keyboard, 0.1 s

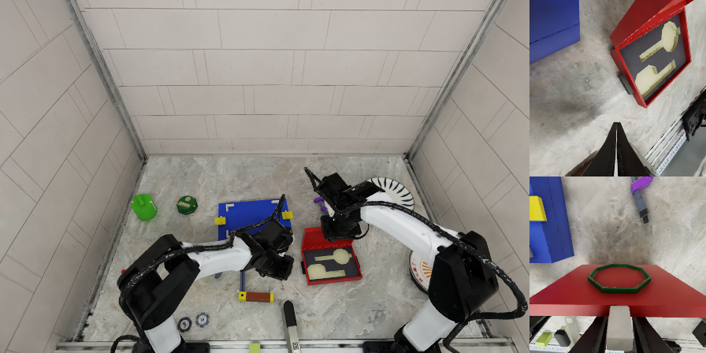R 214 765 420, -2 99 14, 99 0 12, 28. L 73 840 338, 50 86 6, 80 -44 -42, 0. Camera 886, 1 76 65, 100 -1 0

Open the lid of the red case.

R> a1 w4 x1
